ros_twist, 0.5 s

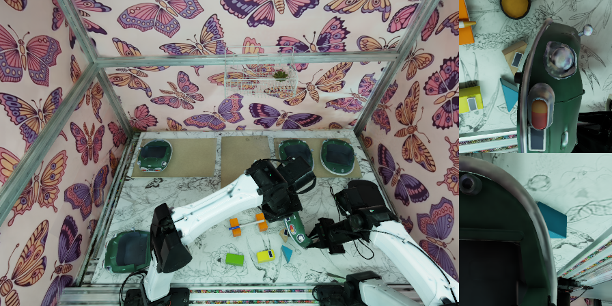R 142 -180 112, 2 60 -80, -99 -12 -12, 19. L 194 -96 216, 9 -34 -94, 14 -93 35, 0. Camera -116 61 883, 63 1 -77, -1 -100 -2

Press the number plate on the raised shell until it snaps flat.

right_twist: {linear: {x: 0.000, y: 0.000, z: 0.000}, angular: {x: 0.00, y: 0.00, z: 0.00}}
right_gripper: {position: 0.000}
left_twist: {linear: {x: 0.002, y: -0.008, z: -0.021}, angular: {x: 0.00, y: 0.00, z: 0.01}}
left_gripper: {position: 0.000}
